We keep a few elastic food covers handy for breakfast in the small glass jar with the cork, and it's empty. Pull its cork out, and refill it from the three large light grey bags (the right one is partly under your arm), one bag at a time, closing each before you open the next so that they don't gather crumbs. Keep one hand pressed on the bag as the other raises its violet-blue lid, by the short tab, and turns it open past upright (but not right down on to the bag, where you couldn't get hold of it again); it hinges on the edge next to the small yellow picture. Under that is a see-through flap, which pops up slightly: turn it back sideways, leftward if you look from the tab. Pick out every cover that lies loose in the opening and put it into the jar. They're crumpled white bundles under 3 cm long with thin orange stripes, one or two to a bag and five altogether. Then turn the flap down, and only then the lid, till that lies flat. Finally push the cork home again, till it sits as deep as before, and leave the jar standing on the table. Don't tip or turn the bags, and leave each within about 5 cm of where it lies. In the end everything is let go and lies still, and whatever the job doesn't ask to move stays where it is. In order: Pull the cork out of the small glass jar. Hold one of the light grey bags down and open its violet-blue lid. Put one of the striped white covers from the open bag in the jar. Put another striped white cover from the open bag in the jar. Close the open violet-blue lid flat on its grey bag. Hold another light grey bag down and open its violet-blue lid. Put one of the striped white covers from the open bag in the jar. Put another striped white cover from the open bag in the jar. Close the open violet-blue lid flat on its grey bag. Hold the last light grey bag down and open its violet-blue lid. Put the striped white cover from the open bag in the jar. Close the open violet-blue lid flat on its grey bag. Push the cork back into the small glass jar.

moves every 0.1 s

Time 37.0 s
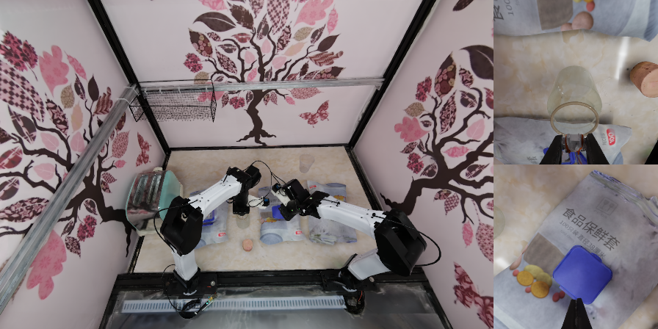C550 R537709356469588536576500564000 L493704350498600499502499400023

L501498500
L501498500
L500498500
hold
L500503501
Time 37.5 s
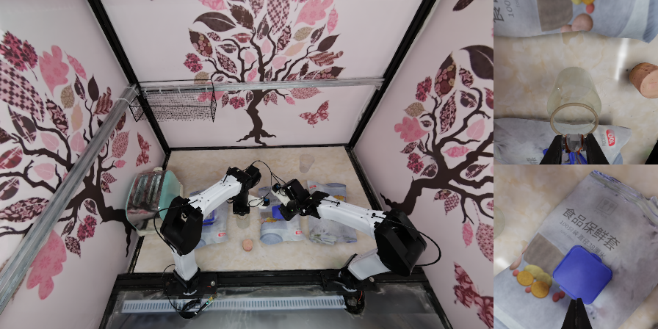C550 R537709356469588536576500564000 L493704350499600499502499400023

L500507502
L500509501
L500509500
L500506500
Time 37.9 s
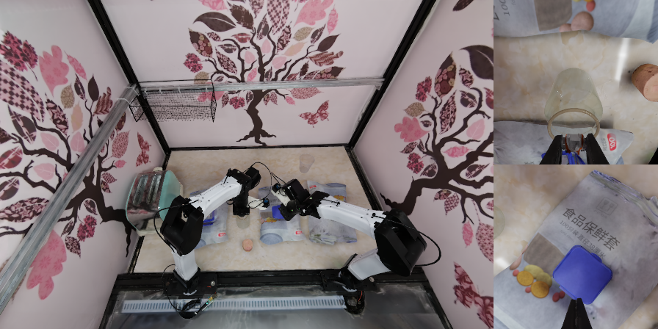C550 R537709356469588536576500564000 L493706350499600499502499400023

L500504501
L501501501501500500514
L501500501501500500507
hold
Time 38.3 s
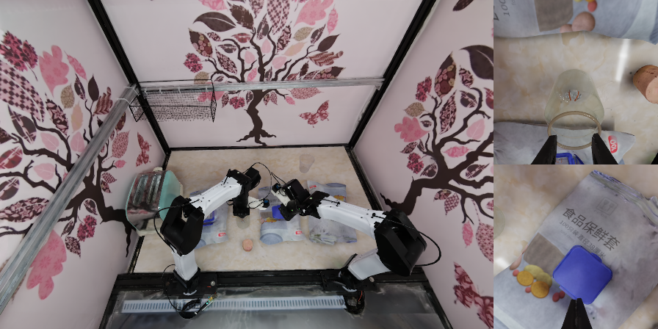C550 R537709356469588536576500564000 L493707350499600500502500400031

hold
hold
hold
hold
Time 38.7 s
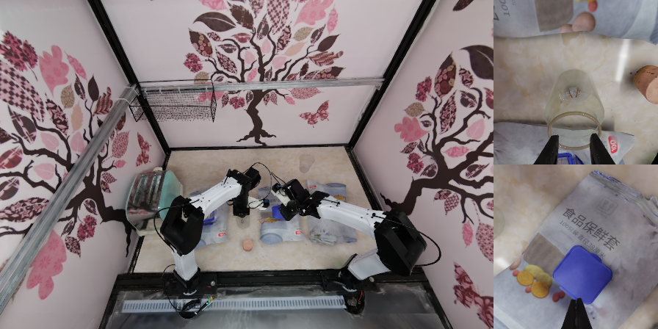C550 R537709356469588536576500564000 L493707350499600500502500400029

L499489499498502501500
L500478497497504501500
L485466504499505497500
L470461509501505493500
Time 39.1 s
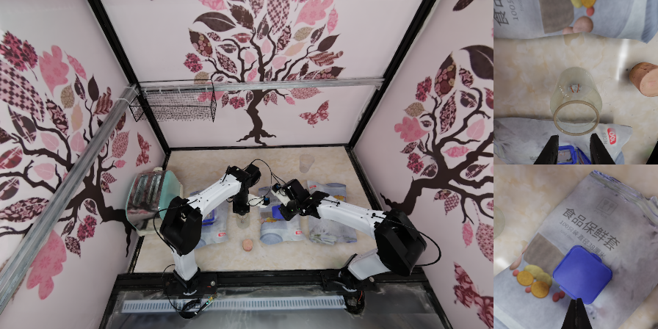C550 R537709356469588536576500564000 L493703351500600500501500400029

L442471511501503492500
L425480512502501491500
L422496514504500491500
L427507519505500490500
